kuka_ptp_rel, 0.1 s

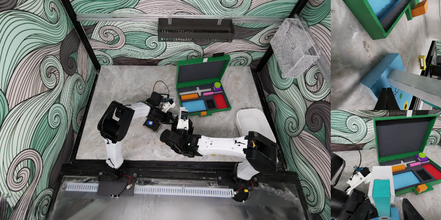R joints 73 93 55 -13 71 51, 253 -18 181, 97 -7 -25, -8 -100 -3, 45. L joints -26 111 60 -16 47 -12, 292 18 41, -9 -78 -62, -38 -55 74, 0. Camera -159 45 956, 50 3 -86, 3 -100 -1

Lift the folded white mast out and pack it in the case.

R: PTP_REL {A1 0.00, A2 0.04, A3 0.07, A4 -0.22, A5 -0.06, A6 0.15}
R: GRIP(44.8)
L: PTP_REL {A1 -0.01, A2 -0.06, A3 -0.07, A4 0.02, A5 -0.01, A6 -0.03}
